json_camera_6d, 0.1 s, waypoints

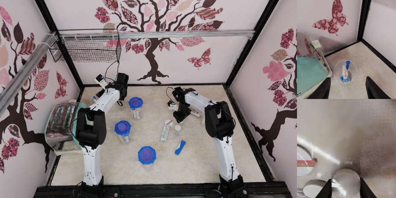R 210 134 1004, 4 65 76, 76 -51 40, 42. L -284 -43 922, -79 -6 60, 49 -66 57, 59. Camera 875, -1 -64 -77
{"right": {"position": [0.210, 0.134, 1.004], "rotation": [-0.651, -0.557, 0.516, 0.758, -0.512, 0.405], "gripper": 0.042}, "left": {"position": [-0.284, -0.043, 0.922], "rotation": [-0.363, -0.750, -0.552, 0.486, -0.658, 0.575], "gripper": 0.059}}

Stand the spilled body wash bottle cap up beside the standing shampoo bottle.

{"right": {"position": [0.212, 0.136, 1.006], "rotation": [-0.648, -0.561, 0.515, 0.761, -0.507, 0.405], "gripper": 0.058}, "left": {"position": [-0.284, -0.044, 0.922], "rotation": [-0.368, -0.754, -0.544, 0.489, -0.655, 0.576], "gripper": 0.060}}
